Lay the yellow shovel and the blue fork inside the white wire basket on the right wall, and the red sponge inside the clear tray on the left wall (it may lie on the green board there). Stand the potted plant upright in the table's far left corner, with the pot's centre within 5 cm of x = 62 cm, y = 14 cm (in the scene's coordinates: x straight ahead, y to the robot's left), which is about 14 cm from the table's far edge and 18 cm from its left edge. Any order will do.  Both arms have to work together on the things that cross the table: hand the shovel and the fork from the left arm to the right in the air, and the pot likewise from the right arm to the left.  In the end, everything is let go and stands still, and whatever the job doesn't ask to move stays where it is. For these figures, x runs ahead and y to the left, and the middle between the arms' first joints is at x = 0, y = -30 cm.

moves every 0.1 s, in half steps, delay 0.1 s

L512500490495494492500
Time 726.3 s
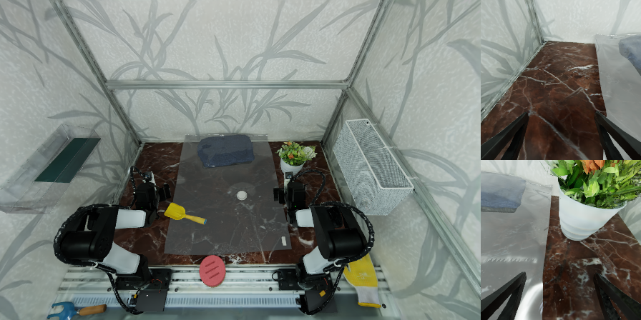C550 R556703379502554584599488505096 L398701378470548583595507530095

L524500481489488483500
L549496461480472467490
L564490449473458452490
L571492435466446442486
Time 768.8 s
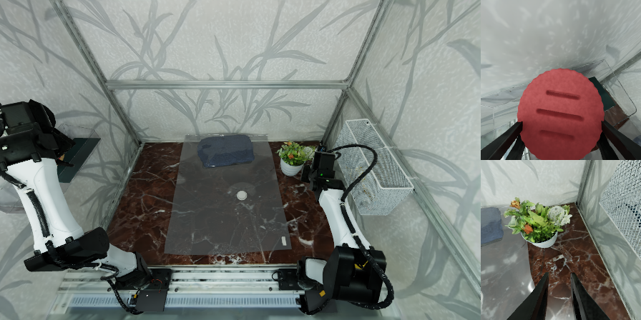C550 R576667376517568571597500477032 L351609350428560535540494592086

L492484499504498506500
L493490497
L493494495
L497496497
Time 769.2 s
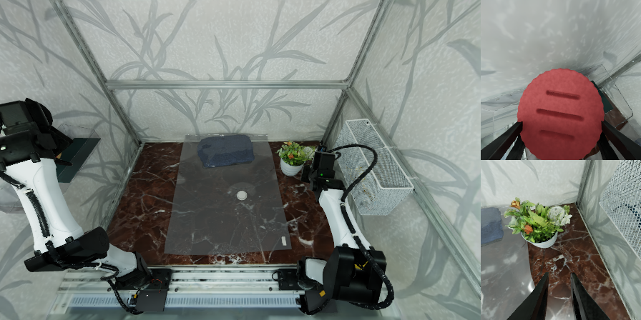C550 R576667376517568571597500477032 L350607350427558536540493592086

hold
hold
hold
hold
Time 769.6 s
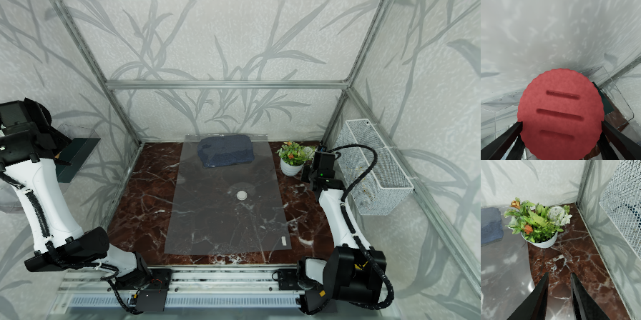C550 R576667376517568571597500477032 L350607350426557536539493592086

hold
R502502511500508504500 L500510500498500493500
R505504521499518508500 L498520499498500489500
R509508544500538517500 L496540499496500477500
R518508565502556522500 L498562499493500467500
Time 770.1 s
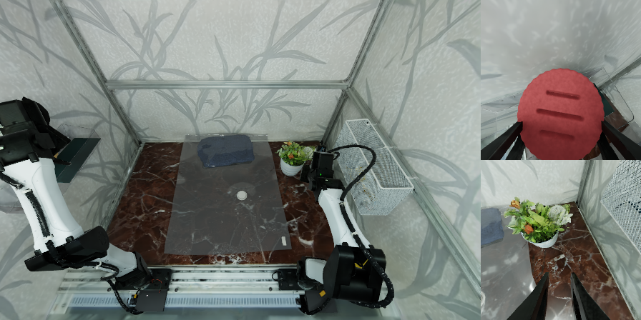C550 R575669377518570569596503472032 L348607349426558535538492592086

R526502578507570528500 L503572503494502464500
R533500578508578529500 L509576505496504464500
R536500575508582531500 L512574502497504469500
R535504573508584531500 L514576503499502470500
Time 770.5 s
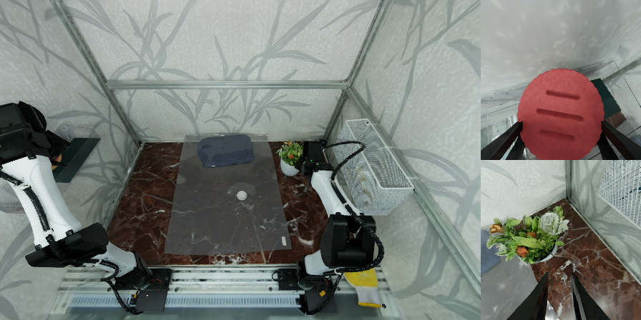C550 R577671390529573562582515445032 L347616350435568533536490593086

R529514564505576526500 L513556499502502477500
R523524553504568523500 L511534498506500483500
R515530533501548515500 L511514498508500490500
R512528519499532508500 L511504500507500494500
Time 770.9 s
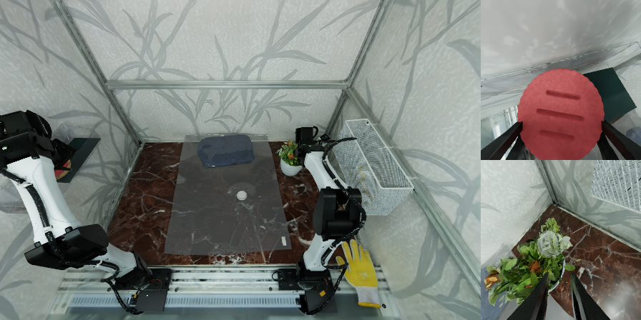C550 R579674401537575554559526423032 L348623350441574532535488593086

R511516506499520502500 L511504500507502494500
R511506506499514497500 L511504500504502495500
R511500506500510496500 L511504498504502495500
R512500507500508496500 L510506497504502495500
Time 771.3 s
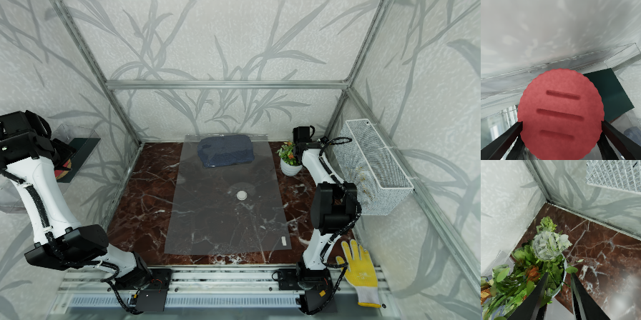C550 R578675401538576552554527420032 L348623350441574532535487593086

R512504507500508496500 L510504497
R512504507498508495500 L505502498
R511502506500506496500
R507500503
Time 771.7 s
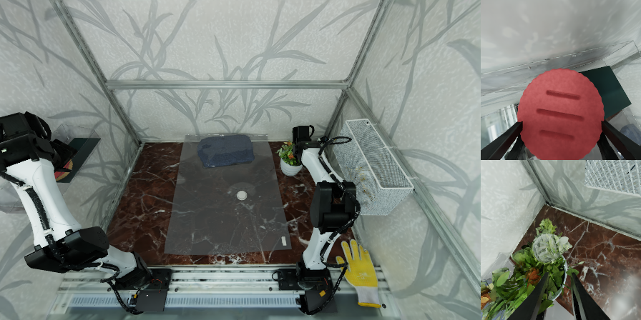C550 R579676401541576551552526419032 L349623349443574534536485592086

R504498500
hold
hold
hold
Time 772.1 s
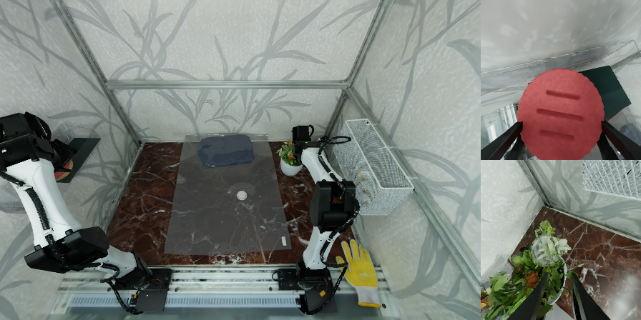C550 R580676401542576550551526418032 L349624349443575534536485592086

hold
R499512502497500501500 L500500500500498500514
R499522502494500500500 L500500500500498500510
R499546504489500500500 L500500500500500500507
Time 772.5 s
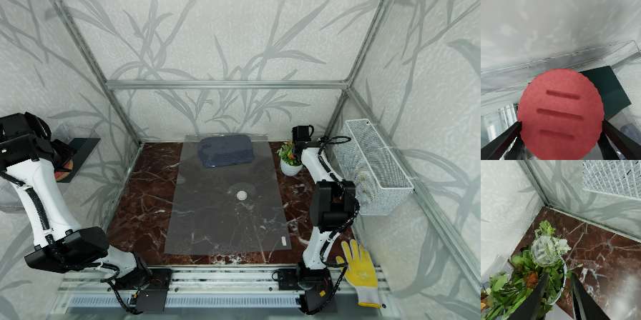C550 R580676401542576550551526418032 L349624349443575534536485592091

R498562506485500501500
R499568504483500500500 L500488500495502507500
R497564503485498501500 L498476499495502513500
R497552503487498500500 L498448499488506526500
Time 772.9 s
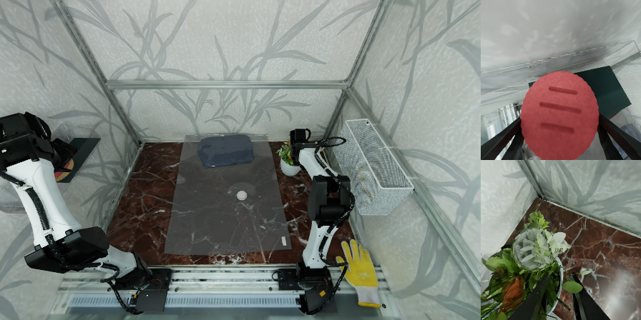C550 R580686402542580544551519416032 L349623349442574534535485592094

R497546503489498500500 L496428499483508539500
R497536503491498501500 L496432499481508538500
R497528503494498500500 L493456495478506530500
R497512503 L491484496478502518500
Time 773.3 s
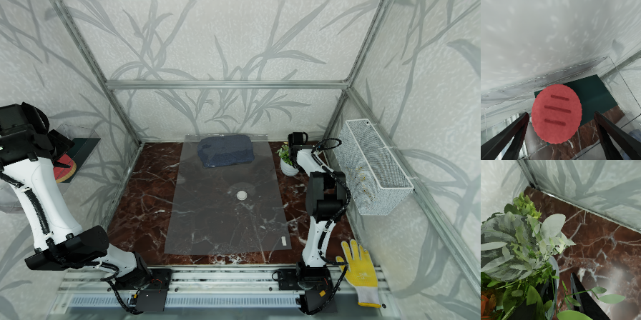C550 R580693402542582538551513415032 L350611349431563536541493591094

R497504503 L492500499481502510500
R497502503 L494508498485500505500
R497502503 L498508499489502502500
R497502503 L499508502490500503500
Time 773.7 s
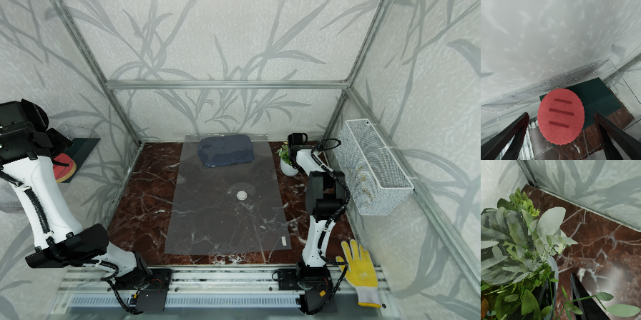C550 R580693402542582538551513415032 L348610349429562533541498591094

R497502503 L499508502491502501500
R497502503 L499508502491500501500
R497502503 L499508502494500500500
R499502504
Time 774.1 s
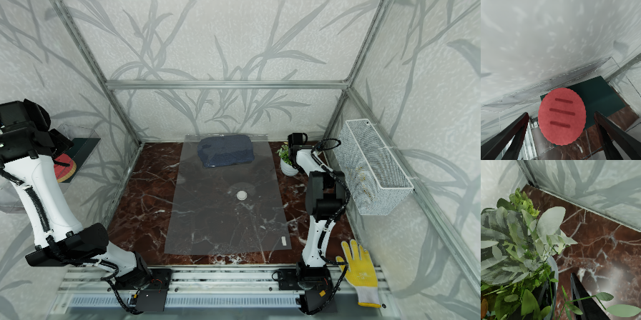C550 R580694402542582538551513415032 L348611349429563531541502591094

hold
L501496498
L500496500
L500496500
hold
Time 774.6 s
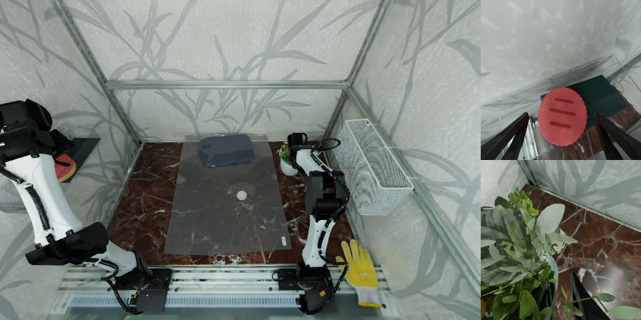C550 R580694402542582538551513415032 L348611349429563531541503591094

hold
hold
R497500501499500502469
R498500499499500502469
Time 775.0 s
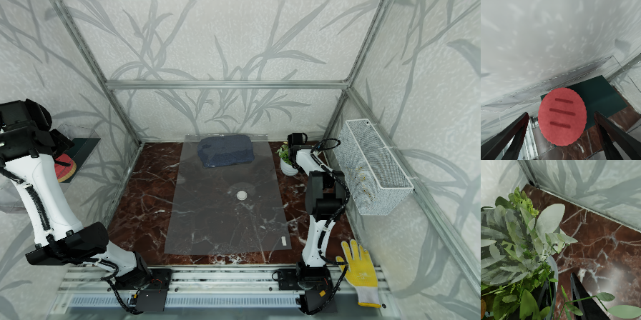C550 R580694403542582539552513416014 L348611349428563531541503591094

R501502496497502501487
R503504493
R503502493
R503502493
R502492494 L523498500502510501500
R502482494 L544496502503520503500
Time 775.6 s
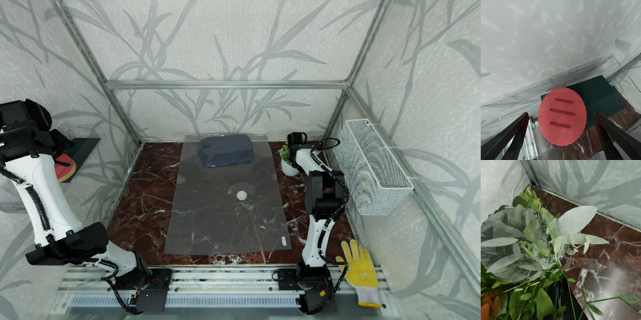C550 R579693403542582539552513416006 L348611349429563531541503591094

R498456493 L596492502506542507500
R496432494 L635484499511560511500
R481398493 L656488516514572509495
R468370494511502500496 L657496531514572507495
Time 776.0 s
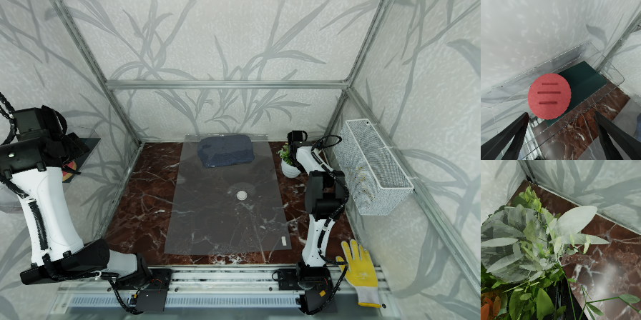C550 R579690400541585533552508415006 L365611349435561546560503580094

R445358486515498499496 L645522563507566503484
R433358473513494499496 L641546585501562498487
R409382453513482499496 L640558587497556497481
R392398440515470499496 L647558576498554495487
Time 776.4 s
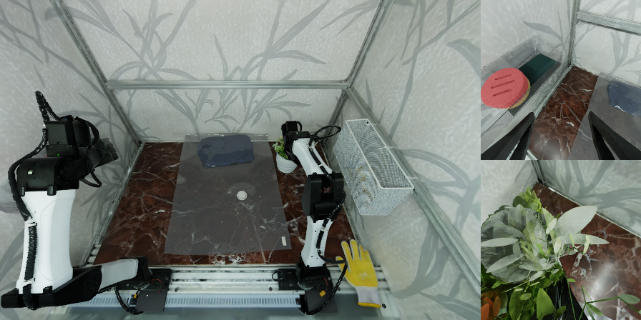C550 R567676399538586535558507419006 L393616357459559570587504549072

R375416434517458500496 L654554558500552496481
R364436434517450500496 L656556546500550496488
R360454441515448501496 L658558527498550493482
R356462450516448504496 L657558514498548493488
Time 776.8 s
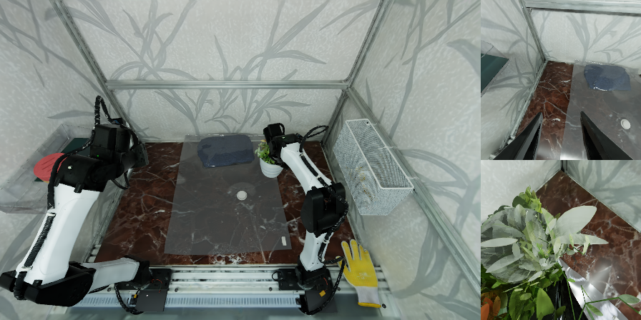C550 R545670387528586543577507437006 L419625363482561577598505519049

R353462458517452506496 L652560504496546492483
R353460460521454508496 L650564499497544490489
R351458459520456510496 L627570515495540485492
R352458457519458511496 L608574532493536480500
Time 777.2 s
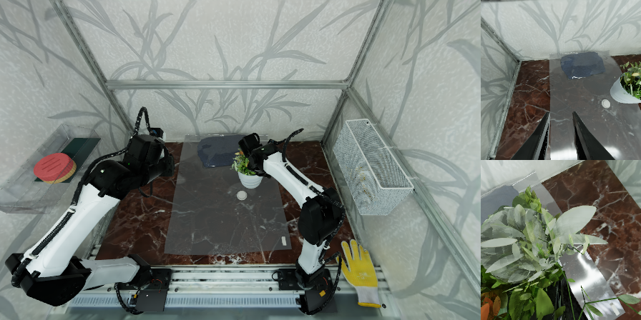C550 R523671379517586547590505458006 L440634361500563577600504496032

R353458458518460513496 L590572551490534475500
R352458462518462513496 L584570559489536472500
R378460478516470515496 L570556552492532476500
R403462491516478515496 L560542540495528479500
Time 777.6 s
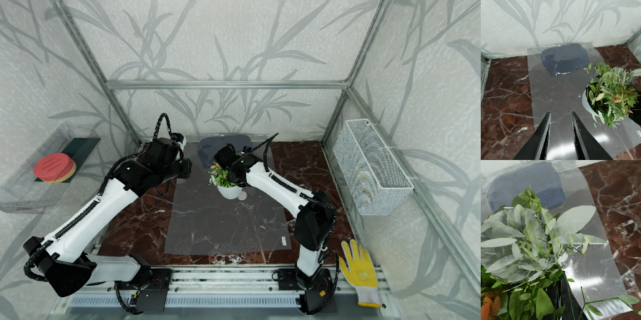C550 R497671368503586551598507483006 L453647369519569570598494480031

R447466506514488514496 L544520521499522485500
R473464515515496512496 L528508511500514489500
R482462519515500512496 L515504506500510494500
R484460520515502512496 L509508505500506496500
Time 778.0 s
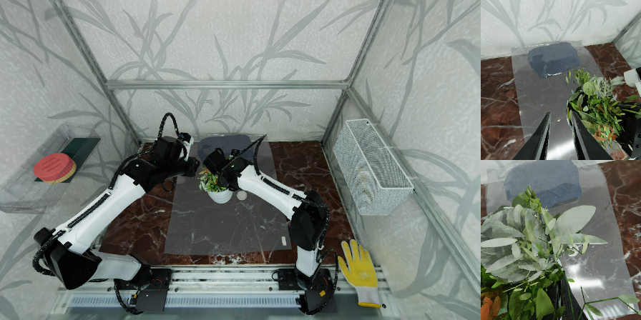C550 R492671366500586551599507489006 L458648370527568568596489473031

R483460522514502514496 L507508505
R486462520515502512496 L504508506
R487466517513502511496 L503510503
R491474512512502509496 L501510503
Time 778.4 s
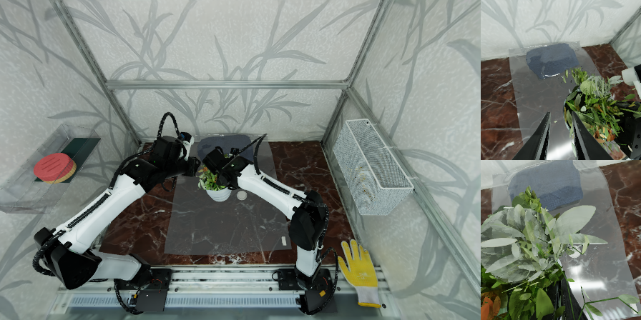C550 R491670368498585553599509489006 L458648371529567568595487472031

R498478510509502505496 L502508501
R502482507507502505496
R503484503
R503486499
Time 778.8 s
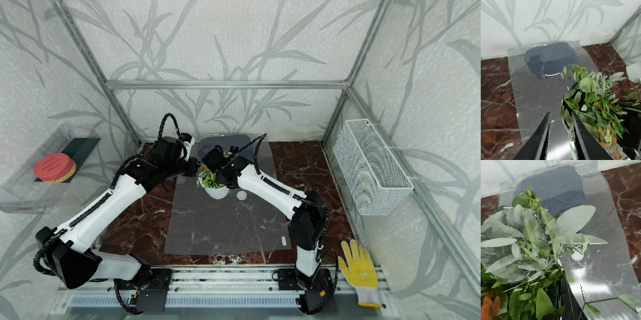C550 R489668369496583555599512489006 L459649371529567568595487472031

R503488497
R505490498
R503494499
hold
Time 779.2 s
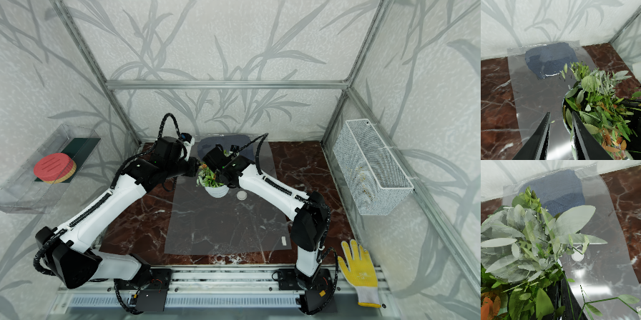C550 R490666369495582556598514489006 L459649371529567568595487472031

R501508498
R501508498
R501508498
R501506498
R500506500
R501508498
R501508498
R500506500
R500506500 L503510503
R501506498 L506520507
R501506498 L512538513
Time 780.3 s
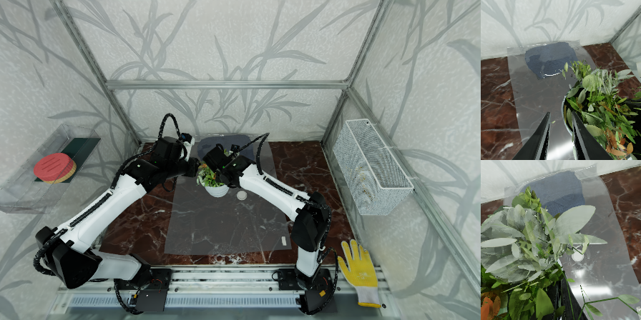C550 R490666369495582557598514489006 L459651371529568567595487472031

R500506500 L518550520
R500506500 L521554523
R501506498 L522546526
R501506498 L521534525506500496500
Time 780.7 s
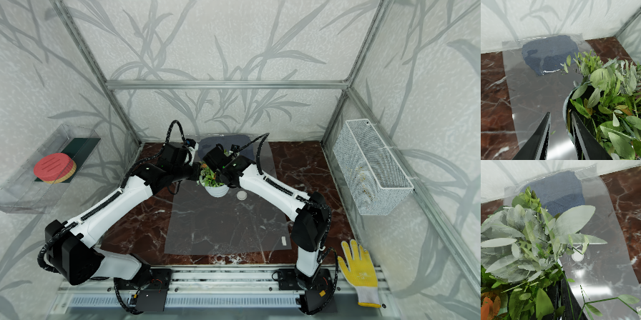C550 R490666369495582557598514489006 L460660373528570566595488472031

R500506500 L521526525506500496500
L516516521506500496500
L513510516506500496500
L511500511
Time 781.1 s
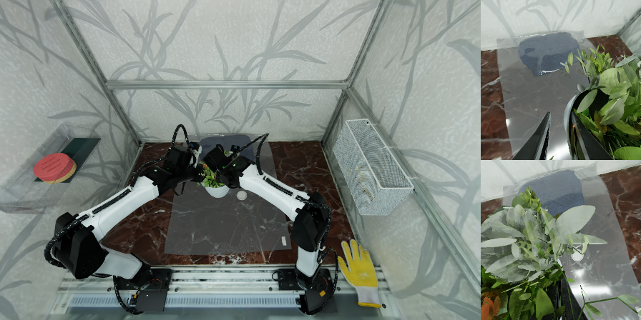C550 R490666369495582556598513489006 L462666376529569566595488472031

L509496505
L507496505
L507498503
L506500502
